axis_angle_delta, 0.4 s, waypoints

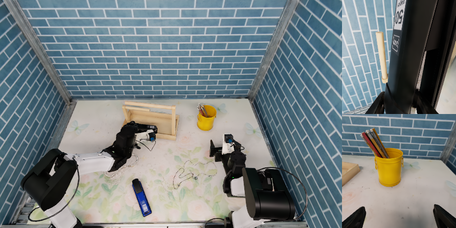R 362 -309 109, 98 5 -19, 6 -100 6, 93. L 434 112 135, 95 -2 -33, -33 2 -95, 40. Camera -123 -66 884, 65 -1 -76, -1 -100 0

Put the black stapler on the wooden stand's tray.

right position: 0.0 0.0 0.0
left position: 4.2 -3.9 -1.9; rotation: 0.14 -0.02 -0.99 8.2; gripper: 0.0
